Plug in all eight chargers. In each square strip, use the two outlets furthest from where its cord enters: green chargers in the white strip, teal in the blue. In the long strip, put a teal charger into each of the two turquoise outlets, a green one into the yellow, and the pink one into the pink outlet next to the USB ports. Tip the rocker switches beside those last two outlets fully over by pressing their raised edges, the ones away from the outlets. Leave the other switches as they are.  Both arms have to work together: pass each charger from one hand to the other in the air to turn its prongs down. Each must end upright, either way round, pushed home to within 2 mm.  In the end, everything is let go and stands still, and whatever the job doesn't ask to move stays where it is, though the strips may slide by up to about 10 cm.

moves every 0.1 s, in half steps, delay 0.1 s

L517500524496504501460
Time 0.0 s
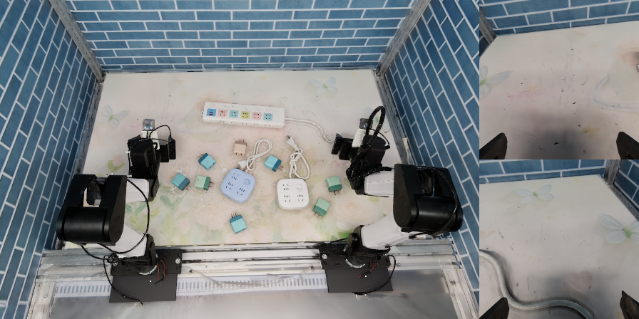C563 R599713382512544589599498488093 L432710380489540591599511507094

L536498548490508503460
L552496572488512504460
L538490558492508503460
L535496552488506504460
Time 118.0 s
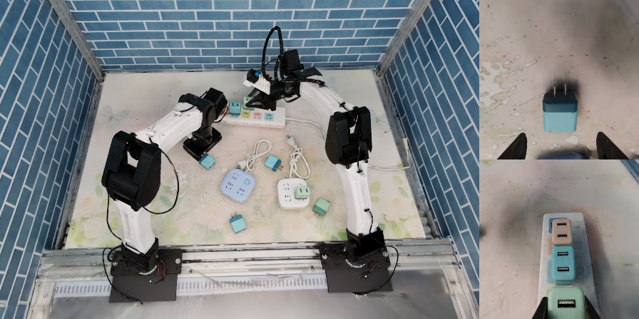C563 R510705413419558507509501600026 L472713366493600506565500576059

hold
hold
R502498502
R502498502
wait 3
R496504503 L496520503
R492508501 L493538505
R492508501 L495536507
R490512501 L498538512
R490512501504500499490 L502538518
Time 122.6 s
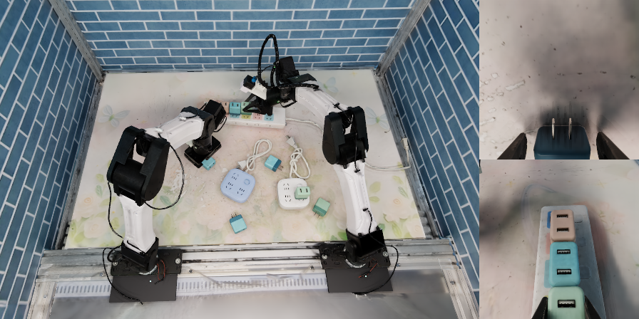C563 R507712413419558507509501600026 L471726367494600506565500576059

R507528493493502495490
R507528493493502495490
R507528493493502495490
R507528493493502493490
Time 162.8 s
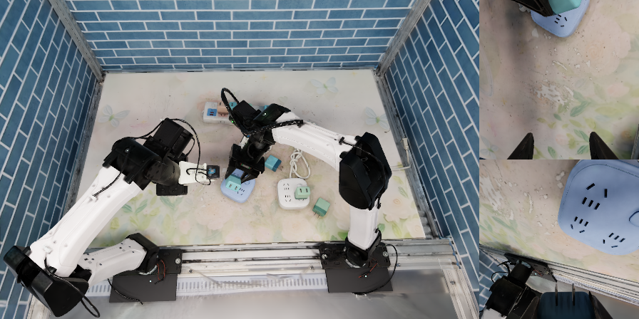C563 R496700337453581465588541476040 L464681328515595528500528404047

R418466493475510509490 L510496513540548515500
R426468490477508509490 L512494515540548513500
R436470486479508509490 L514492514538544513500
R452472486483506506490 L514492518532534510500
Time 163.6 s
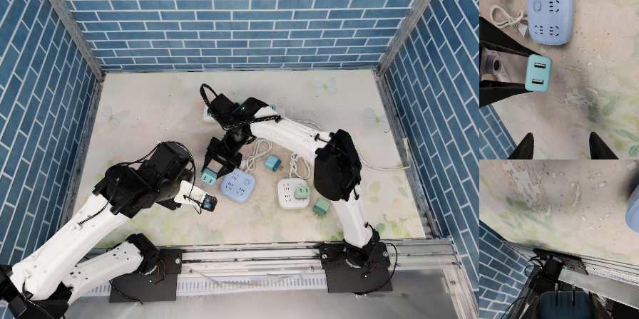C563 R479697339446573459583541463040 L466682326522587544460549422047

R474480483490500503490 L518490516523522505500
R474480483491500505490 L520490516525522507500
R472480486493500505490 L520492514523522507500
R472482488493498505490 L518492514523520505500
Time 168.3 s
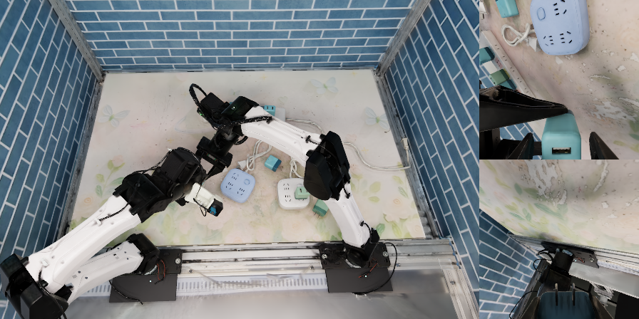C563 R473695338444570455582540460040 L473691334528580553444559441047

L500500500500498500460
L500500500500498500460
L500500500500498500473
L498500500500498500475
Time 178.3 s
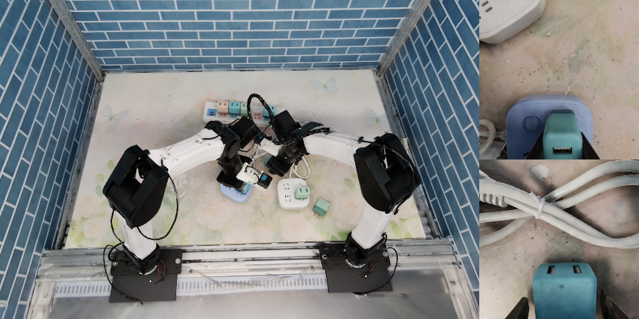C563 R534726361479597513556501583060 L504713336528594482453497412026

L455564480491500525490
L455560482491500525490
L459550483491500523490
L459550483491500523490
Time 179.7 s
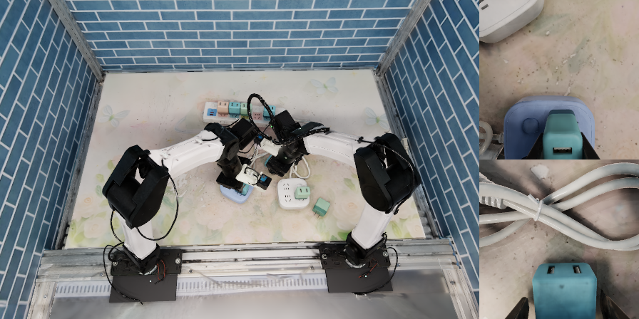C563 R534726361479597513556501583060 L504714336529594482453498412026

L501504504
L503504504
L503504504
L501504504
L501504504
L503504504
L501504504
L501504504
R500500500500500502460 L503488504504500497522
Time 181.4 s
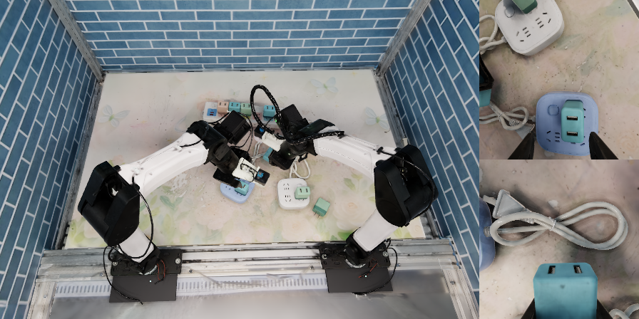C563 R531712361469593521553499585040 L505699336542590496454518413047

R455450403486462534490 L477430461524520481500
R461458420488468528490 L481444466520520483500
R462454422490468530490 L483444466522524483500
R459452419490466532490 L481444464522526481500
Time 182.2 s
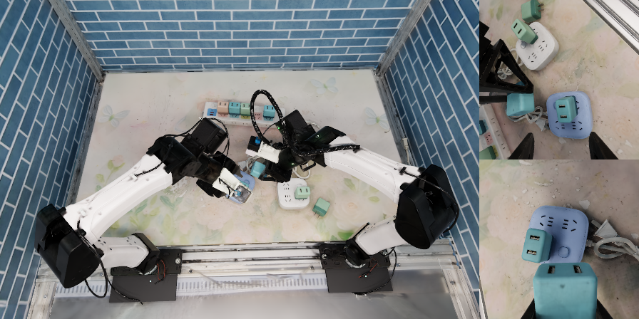C563 R519700342443582500525517595040 L499685326557582504445542428047

R463448420490468532490 L479448460520526483500
R463446418488466534490 L476448459520526483500
R468450426490470530490 L477458461516524486500
R468446422490468534490 L476456459518524486500
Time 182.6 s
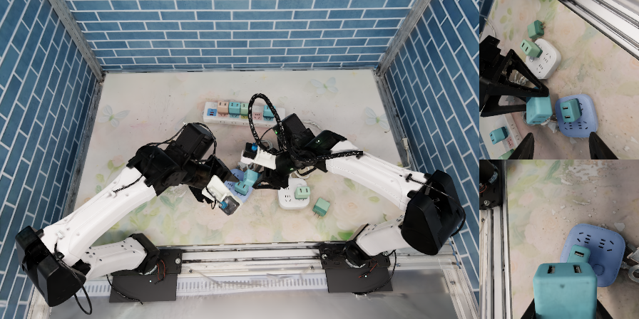C563 R513694332435575489509523597040 L496679321564577506441553439047

R468444424490468534490 L476458459516522486500
R468446427492470533490 L479462462515520488500
R471448435494472531490 L482466468513518488500
R475452445494476529490 L484474474509516491500
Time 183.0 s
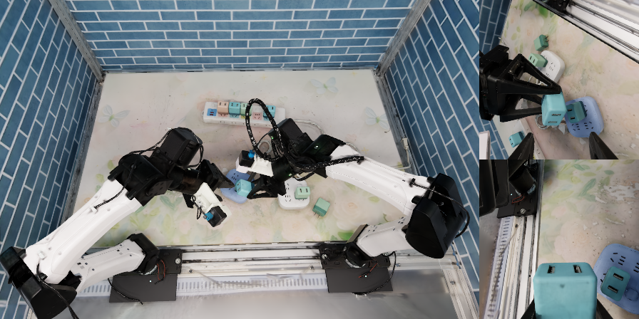C563 R508689323429567476494527596040 L493674316570572505440562450047

R480454452495478527490 L487478478507512493500
R482458458495480527490 L487480479507510495500
R487460463497484525490 L489480481507508495500
R490464471499486520490 L490482483505508495500
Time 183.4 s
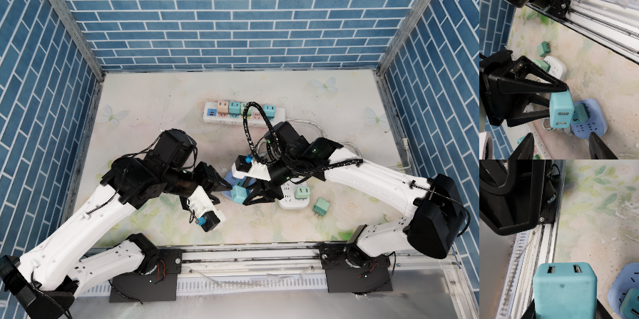C563 R504686318427560469484529594040 L492672314572570504439566455047

R492468473498488518490 L490484485503506496500
R492468473498488518490 L490484485503506496500
R492466473498488518490 L490484487503506496500
R492466473498488518490 L490482485503506496500
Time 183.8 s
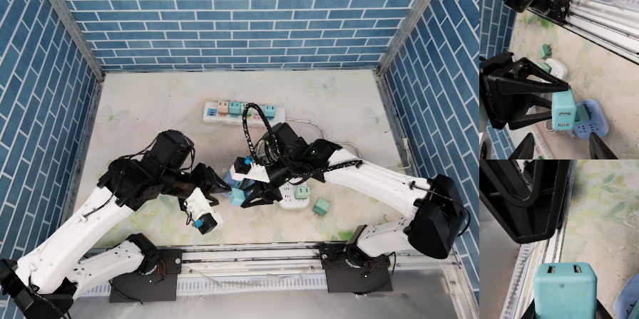C563 R503684315426557465479529593040 L492671313573569503439567458047

R495468474498490516490 L490484487503504496500
R497472480498492516490 L492484489503504496500
R500474484500494514490 L493484491
R500476486500494512490 L493488493
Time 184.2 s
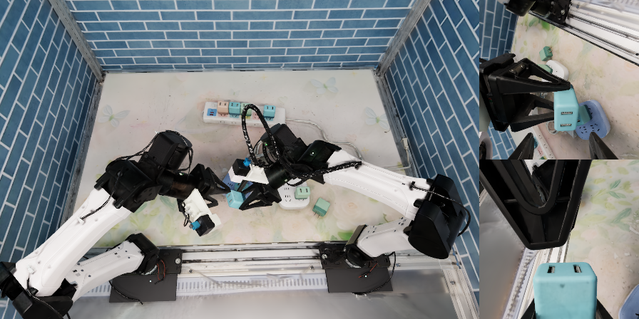C563 R502683314425555463476529593040 L491670312573568503439568459047

R502478486500494512490 L493488493
R502478486499496510490 L493488493
R502482488499496510490 L495488493
R501488492499498506490 L497490494
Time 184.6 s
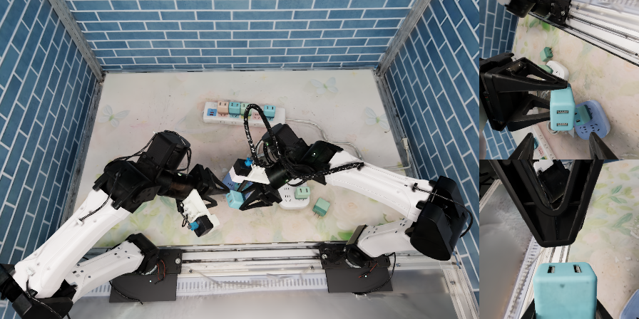C563 R502681313424553462474528592040 L491670312574567503439568460047

R499496496 L500492498
L500492502
L500492502
L500492502
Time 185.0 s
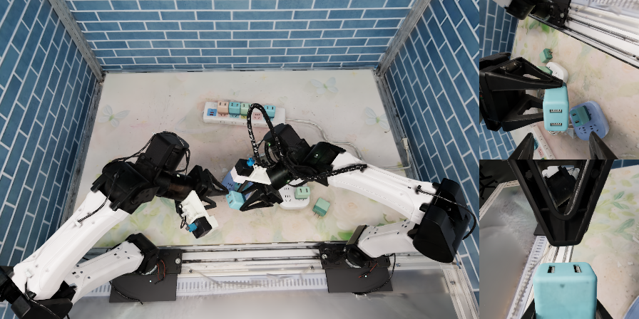C563 R502680312423550461472528592040 L490670311574567502439568460047

L502494502
L502496502
hold
hold
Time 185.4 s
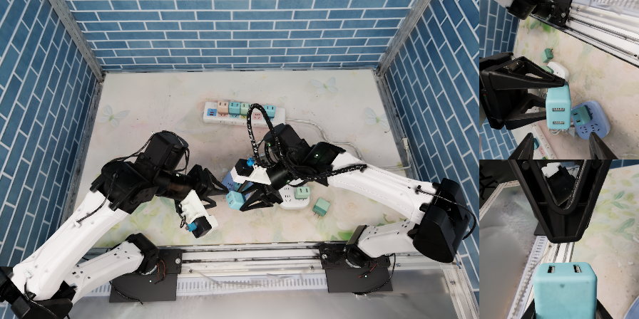C563 R502680312423550461472528592040 L490669311574567502439569460047

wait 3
L516510502
L528520500
L527522503500500502500
L525534509
L520536516499494504500
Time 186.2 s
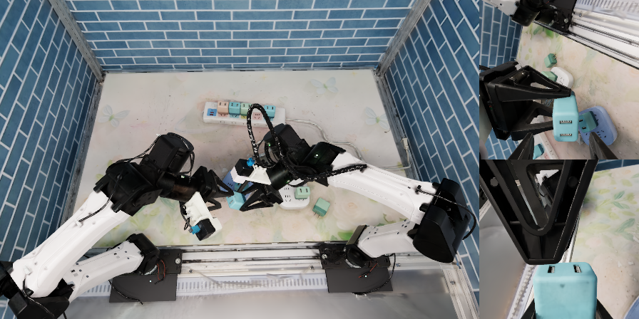C563 R502680312423550461472528592040 L494669310576565501440571463047

L520538514499494504500
L516534512499494504500
L515530510501494504500
L513532510501494504500
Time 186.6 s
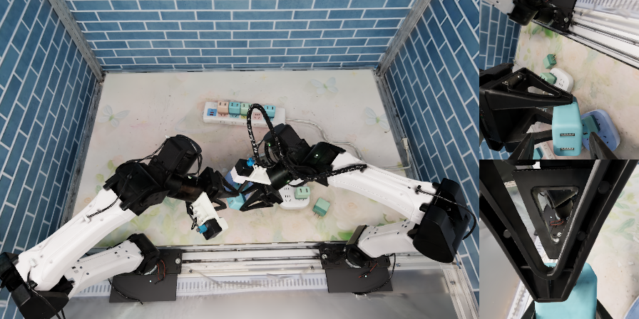C563 R502680312423550461472528592040 L497672311576565500439570463047

L513534510499494506500
L509530511499492506500
L507528509499494506500
L505526509501494504500
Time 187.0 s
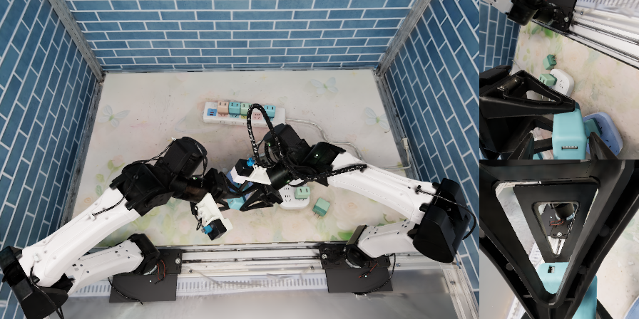C563 R502680312423550461472528592040 L499673311575566501439570463047

L503526508499494504500
L501524508499494504500
L501522506499494506500
L499522506499494506500
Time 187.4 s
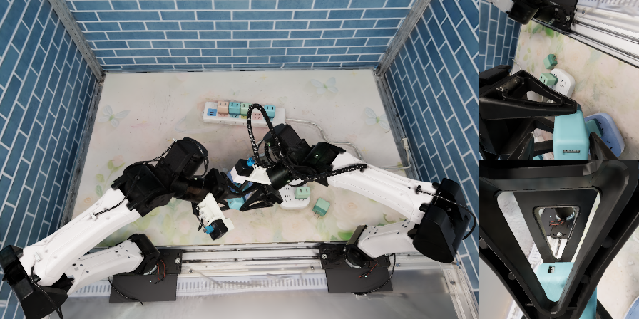C563 R502680312423550461472528592040 L499674311576565501440570462047

L499522506499496506500
L497520506499496504500
L499512504
L498504502
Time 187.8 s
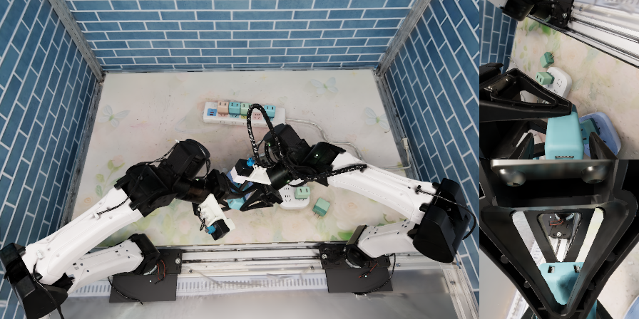C563 R502680312423551462472528592040 L499676311574567502439569461047

hold
hold
hold
hold
L500500498500500500460
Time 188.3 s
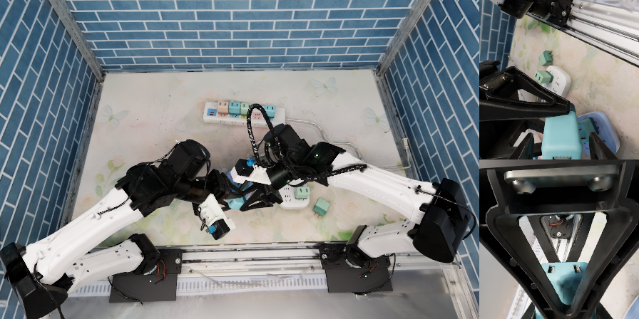C563 R502680312423551462472528592040 L499677312574567502439569461047

L500500498500500500460
L500498500500500500473
L500498500502500500476
L500498500502500500476
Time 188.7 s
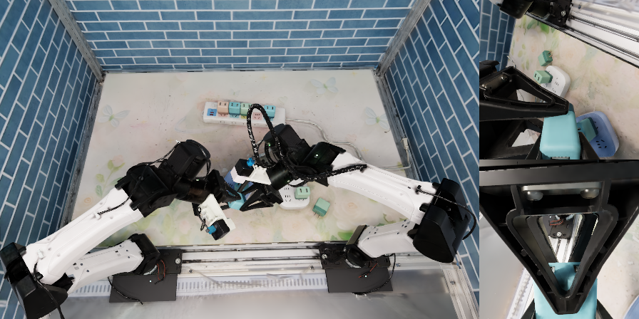C563 R502680312423551462472528592040 L499677312574567502439568460026

L500498500500500500476
R500500500500500500521
R500500500500500500521
R500500500500500500519
hold
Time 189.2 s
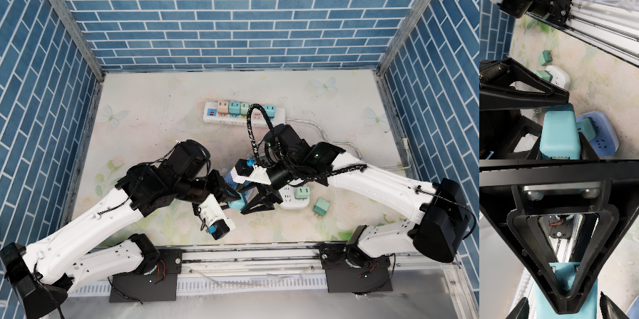C563 R502680312423551461472528592060 L499677312574568502439568460026

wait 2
R524486513 L498494500
R548474526 L492492503
R545472520 L492492503
R545466516498508500500 L492490501500500500490
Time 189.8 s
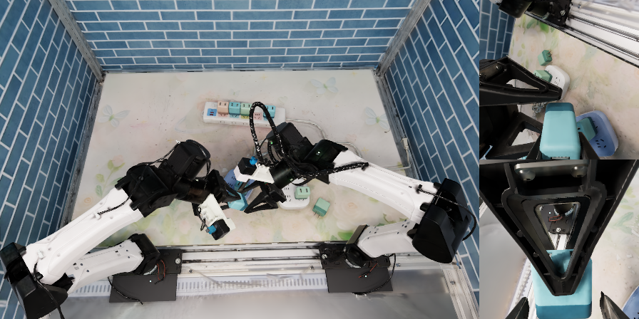C563 R505680314423552462475529592060 L499677312573568502438568460026

R545470506496512499500 L490486501
R549480502493526495494 L491490507501498504490
R551496503489538489494 L490492513499494508490
R548516500484544484500 L490500517496492513490
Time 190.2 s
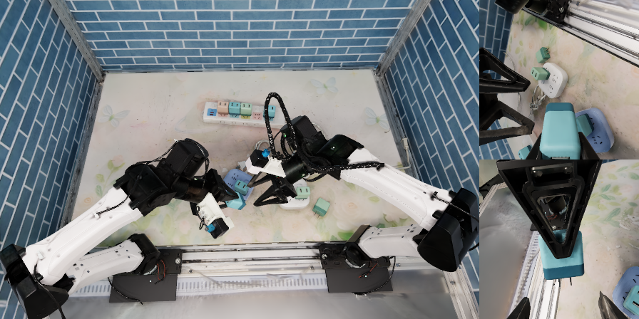C563 R512677315422553468482530594056 L498677312572569503438567459026

R541522509486550482500 L489510524494488517490
R539522517486554482500 L488520530493484521490
R537520521487556481500 L488522532491482523490
R537520523487558481500 L489522536491480523490
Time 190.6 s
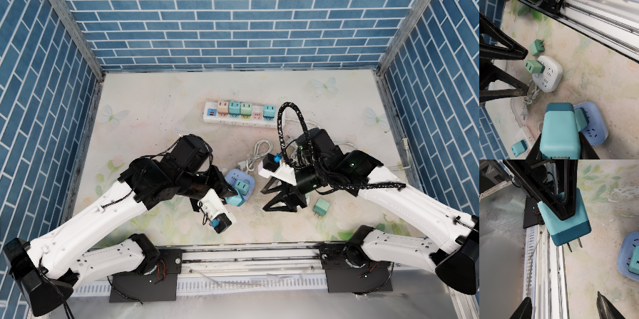C563 R519681314421559480505538592055 L497678315567574505435561454026

R537520523489558481500 L487524536491480525490
R539522519487558481500 L486524534491480525490
R539522519487558481500 L484524534491478525490
R543524519487558479500 L484524534491478525490
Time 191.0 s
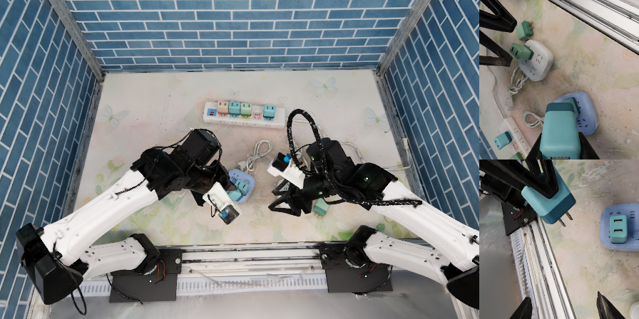C563 R525684315424565497532542585055 L496682320557582507433551446026

R545528516487558478500 L484526534489478526490
R548530516485560478500 L483526537489478526490
R550532516485560478500 L482526535489478528490
R553532517487562478500 L482524533489478528490
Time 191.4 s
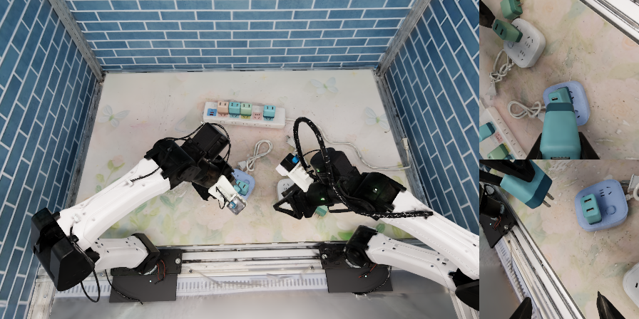C563 R530687315432572510556543571055 L496686325546588508433541438026

R554530515487560478500 L482524533489478528490
R554530515487560478500 L482526531489478528490
R556530515487562478500 L480528531489478528490
R556530515489562477500 L478528531489478528490
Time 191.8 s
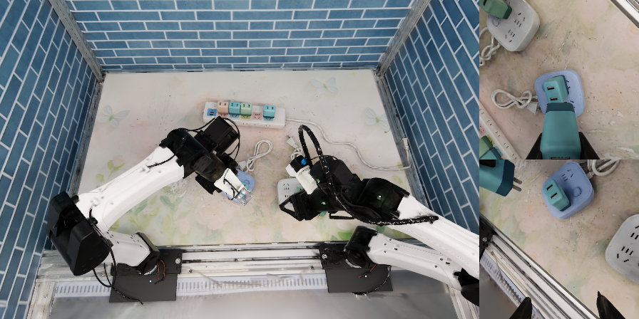C563 R536691315444580520576541551055 L495690330535593508435530430026

R558528515489562477500 L478526531489480528490
R558526515491562477500 L478526531488480528490
R558526515491562477500 L478526529488480528490
R558524515491560477500 L477526527488478530490
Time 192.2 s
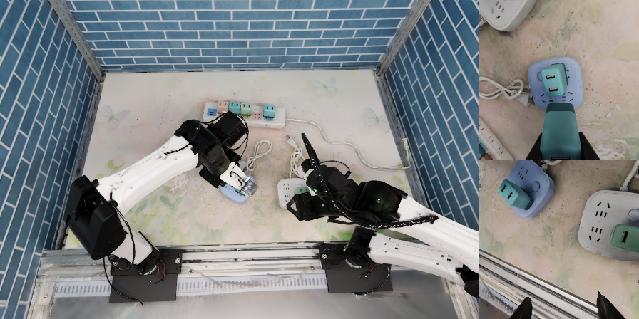C563 R542695315458587527590535527055 L494693335523597507439520423026

R558522515491562477500 L475528525488480530490
R558520515493560477500 L475528521488480528490
R556516513493560479500 L474530519487482526490
R558512513495560478500 L476530513489484524490
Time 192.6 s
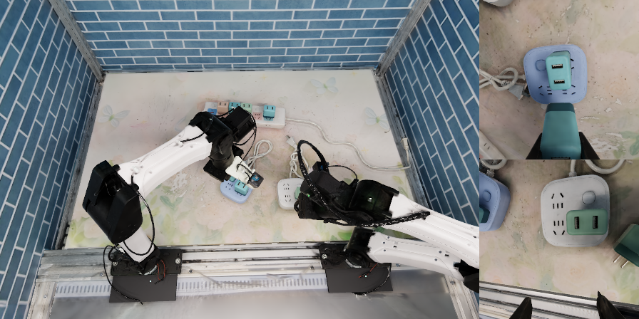C563 R549700315476593528597525499055 L494697340512599504445510417026

R558512513495560478500 L479530511491486521490
R558510513495558478500 L484530504492490517490
R558510513495558478500 L488528502492494515490
R558508513495556478500 L492528499494496513490
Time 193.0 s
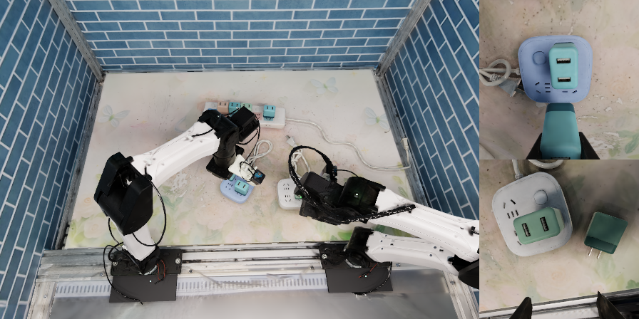C563 R555705315494597525595513473055 L493702342505600502450504414026

R556508513495554478500 L494528497495498511490
R544502510500540482500 L494520497495498509490
R534504512502528486500 L491518495495500507490
R530506512505518489500 L489520491495500507490
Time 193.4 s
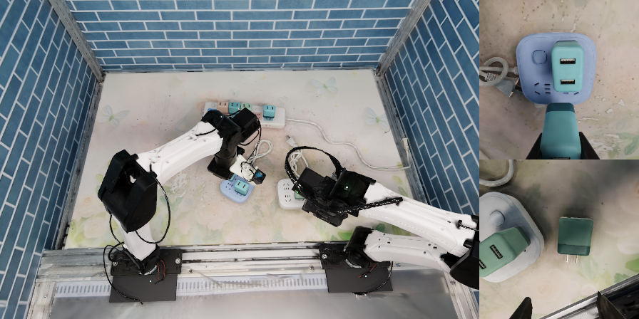C563 R560708315506598520588504452055 L493704343503600502451503413026

R530512512505514489500 L489522491495502509490
R528516512504512487500 L489522489493502509490
R524512511505510489500 L486520488493502509490
R520510514505508491500 L488520487493502509490
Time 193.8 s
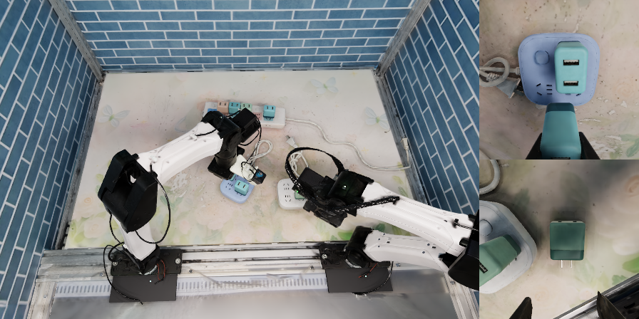C563 R562710315509598519585502447055 L493704344503600503451504413026

R520512516505506491500 L488522487493502509490
R520514516505504491500 L488522487493502509490
R520514514505504491500 L486524486491500509490
R518508512505502491500 L486522486491500509490
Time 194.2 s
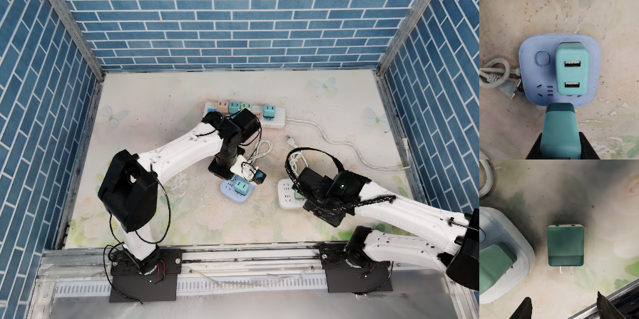C563 R563712316510598519583502445055 L494705344504600503451505413026

R517502510505500491500 L486520486491502509490
R517500510505500491500 L486520488491502509490
R517498510505500491500 L486520486491502509490
R519498508505500491500 L486518488493502509490
